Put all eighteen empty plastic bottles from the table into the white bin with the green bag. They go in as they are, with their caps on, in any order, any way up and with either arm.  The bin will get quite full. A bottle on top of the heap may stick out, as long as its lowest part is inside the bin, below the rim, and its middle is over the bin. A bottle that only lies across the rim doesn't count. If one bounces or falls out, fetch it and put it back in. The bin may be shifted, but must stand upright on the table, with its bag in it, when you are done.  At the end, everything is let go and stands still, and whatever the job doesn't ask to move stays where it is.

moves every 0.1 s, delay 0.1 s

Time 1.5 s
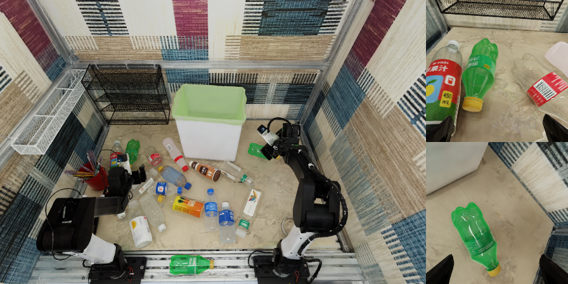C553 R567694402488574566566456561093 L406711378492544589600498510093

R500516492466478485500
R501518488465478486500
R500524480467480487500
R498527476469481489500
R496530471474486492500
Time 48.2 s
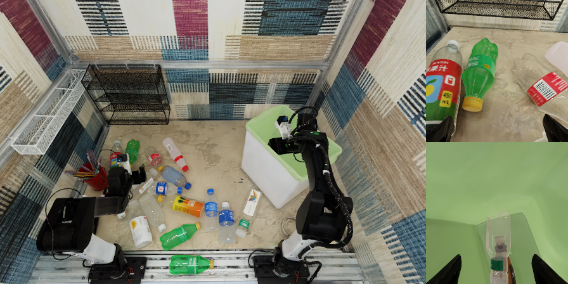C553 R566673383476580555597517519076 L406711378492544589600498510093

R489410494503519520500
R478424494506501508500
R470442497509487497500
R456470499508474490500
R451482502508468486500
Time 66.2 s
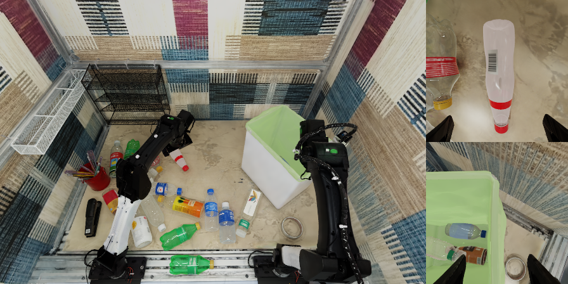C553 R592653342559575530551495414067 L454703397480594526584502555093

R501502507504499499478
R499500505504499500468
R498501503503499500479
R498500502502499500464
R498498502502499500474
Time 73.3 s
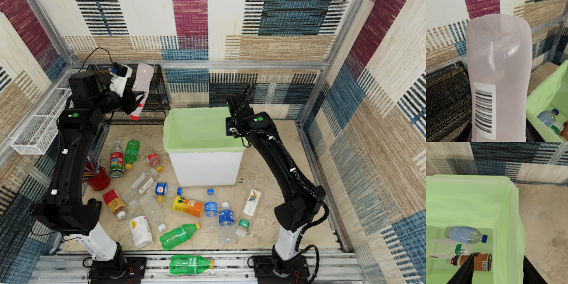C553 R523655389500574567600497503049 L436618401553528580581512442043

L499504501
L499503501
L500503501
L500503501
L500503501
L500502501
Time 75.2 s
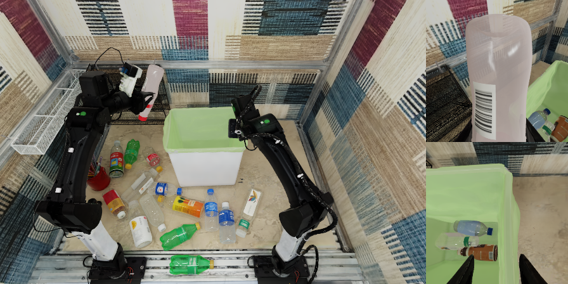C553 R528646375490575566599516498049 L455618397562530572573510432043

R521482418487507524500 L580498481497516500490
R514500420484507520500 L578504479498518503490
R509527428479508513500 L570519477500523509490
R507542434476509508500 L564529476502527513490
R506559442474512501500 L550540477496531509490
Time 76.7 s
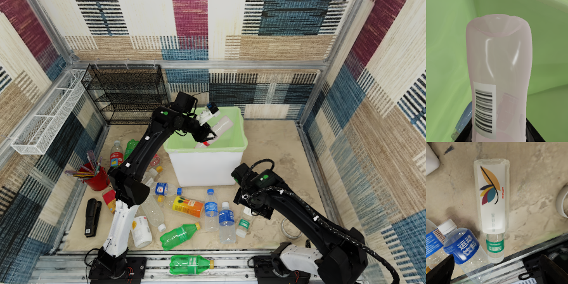C553 R537699323507599511588499452092 L500673389562575522543491410043

R503505504502501497500 L488565501506510526490
R504502502501500497500 L489554497506515520490
R505502500500500496500 L493539497508518514490
R506502498499500496500 L499521497508517507490
R506501498499500496500 L501510497507514503490
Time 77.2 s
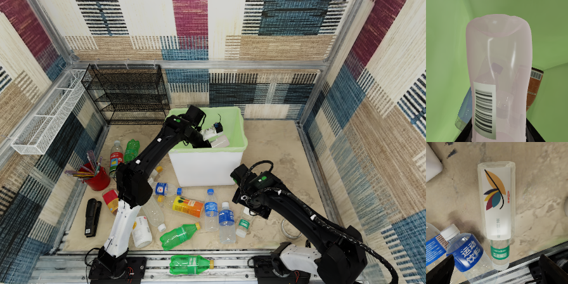C553 R536700324507599514587501451092 L496692388548586517530502405043

R506501497498500496500 L502500498506509500529
R505501497498500497500 L503494498504506499529
R503501498 L503489497503504498521
R502500498 L503486497503502498500
R501500498 L503486497502502498500
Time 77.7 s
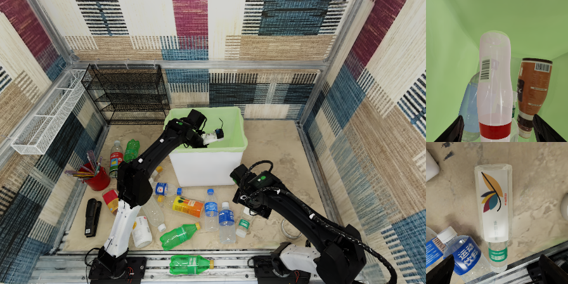C553 R537700324509599513587498451092 L496695388547587517523506403072

L503487496
L501487496
L501487496
L501488497
L501493497
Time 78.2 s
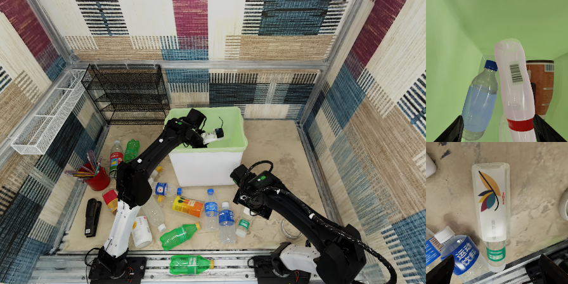C553 R537700324510599512587497451092 L497693388549586518522508403072

L501499498
L500503498
L500503499
L500503499
L501502499
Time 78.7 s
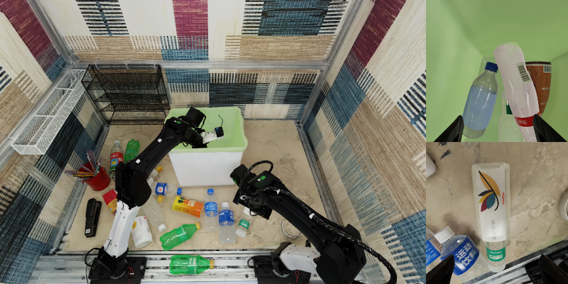C553 R537700324510599512587497451092 L497692387549585518522507403072

L501502500
L501502500
L500502500
L500502501
L500502501
L500502501
L500502501
L500502501
L500502501
L500502501
L500502501
L500502500
L500502500
L500503500
L500503500
L500503500
L500503500
R500508502501499500500 L503497501499497498500
R500516503 L507491503498494496500
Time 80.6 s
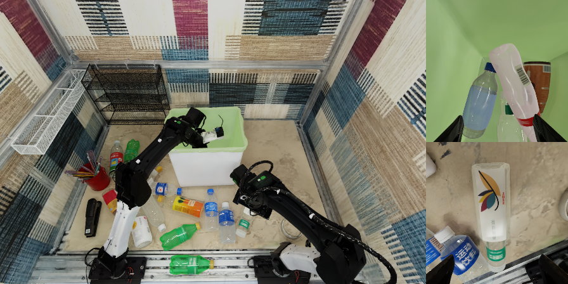C553 R537700324510599512587497451092 L497691387549585518522507403072

R500534504500497500500 L514476505495487489500
R501550505500495500500 L521462508493481482500
R502556508500496500500 L522454507487476476500
R501554512502497502500 L520450506483473473500
R499540515503498503500 L515445505480471471500
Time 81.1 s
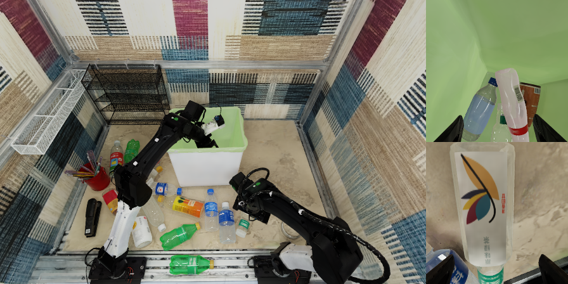C553 R539717323512599509588493454092 L502675390561575525543495410072

R498529514504498503500 L509443503478471470500
R496518511504498503487 L497440495478470473500
R499513507503499503487 L486431487480470476500
R501511503501499501469 L467421473487469484500
R503510501500499501476 L452418463492469491500
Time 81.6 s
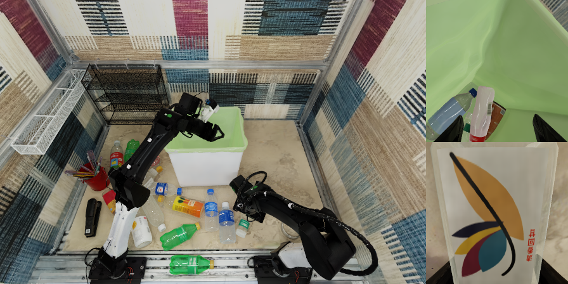C553 R538724327509599513589498454069 L503657387571564530564459435072

R503507499499499500461 L437433454496471500500
R504505498499499500471 L430450453497473507500
R504497498499500500472 L425475451495474514500
R503490498499500500473 L424490452494475517500
R503467500501499501473 L423511448489476519500
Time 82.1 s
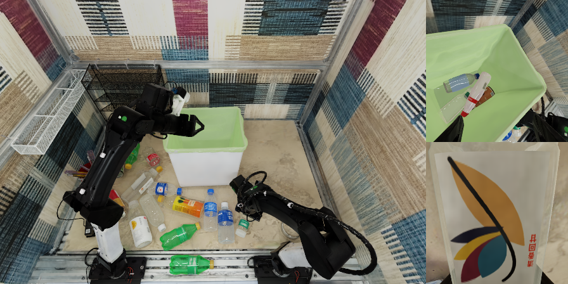C553 R538724327509599513589498455057 L479633367557567548582460458072

R502445504503498503490 L422522446486476519500
R505425507508496507490 L427536445482476517500
R510418505511494509490 L433544447480476514500
R516419501513491509490 L438554450478476512500
R516420500515488509490 L443557453478475510500
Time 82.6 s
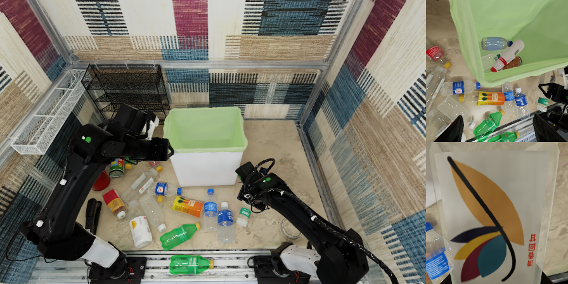C553 R538695332498596529590514458057 L453646345531586540595472488072

R512421503518485509490 L448560455478476509505
R508421507520484510490 L452560455479476508505
R503421511521482509490 L455562456480477508500
R499421514523480508490 L457564456480477509500
R490422520524477507490 L460566459481479509500
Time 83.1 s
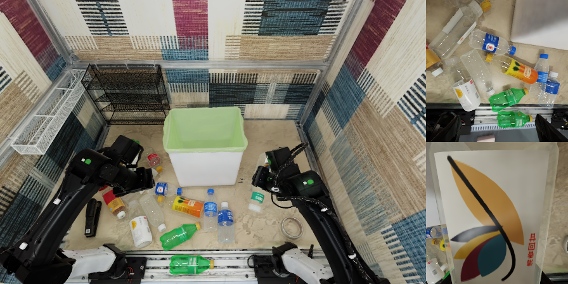C553 R542662337481583553591536477057 L435671326513598517597484521076

R482424525525474505490 L463567462482480510500
R471430534525470504490 L470562471487484508500
R464433539525468503490 L477557479491487507500
R456439546526466502490 L485541490496492505500
R452439549528465501490 L490529496499495504500
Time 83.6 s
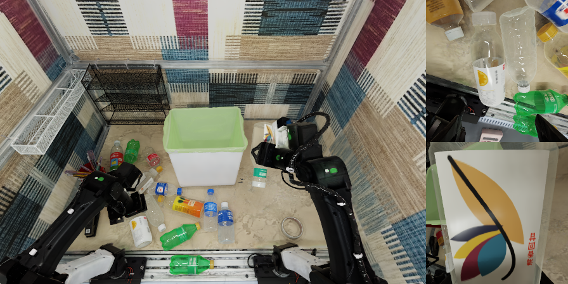C553 R534637351459567563590541515057 L425696313503600497592499540076

R449441548530464502490 L492515501502497503500
R447441547532464502490 L492508501502497503500
R442451546532462503490 L492504499501497504500
R438461545531461502490 L492503497500498504500
R438481540527461502490 L491503495499498504500
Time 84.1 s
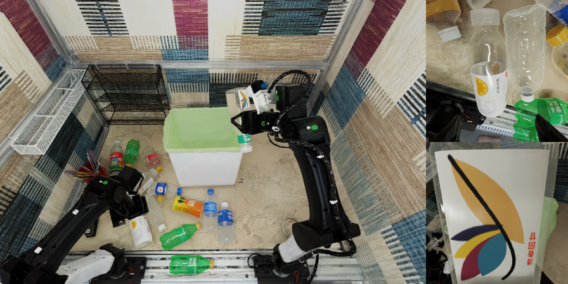C553 R516622373434550557574532559057 L426699315504600499591497541076

R439495535524462502490 L491503495499498504500
R441519523515465501490 L492503495499498504500
R443534515509468500490 L494502496499499503500
R451551506501475495490 L496501497
R458561501496480491490 L497501497
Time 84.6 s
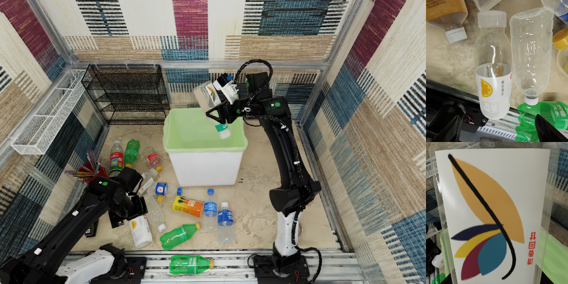C553 R494635386418547532547524585057 L424700314500600500591500542076

R471569500495485484490 L499500498
R480574501497489478490 L500500498
R492578504502490473490
R500582504506490469490
R507577504509486469490
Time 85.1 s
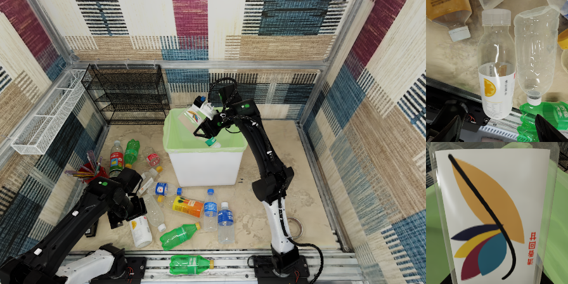C553 R485664387430570516539519590057 L423700314499600499591501542076

R510574503511482471490
R512568500510478476490
R513564496508475480490
R510548496507476488490
R507535496506478494490
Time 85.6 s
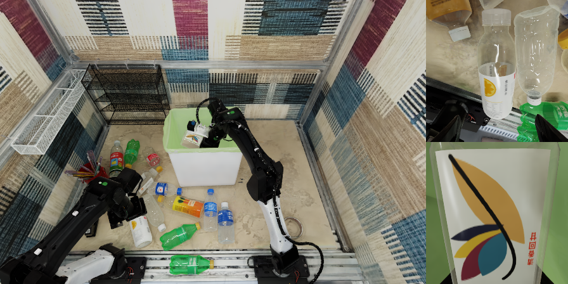C553 R489688384452588507520503598057 L423700314499600499591501542076

R503525497504481498490
R502517498504485500490
R501510501503490502520
R500509500501493502520
R500504502501496502517
